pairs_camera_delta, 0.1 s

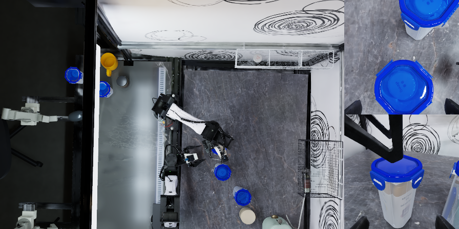R 156 205 1887, 95 -29 9, 29 96 -3, 73. L 240 160 1820, 25 39 89, -91 41 8, 94. Camera 2016, -1 -2 -100

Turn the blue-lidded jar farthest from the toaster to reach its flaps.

R: grip=-1 | L: position x=+1 y=+2 z=+2 rotation rx=+0.5 ry=-0.1 rz=+0.5 grip=+1
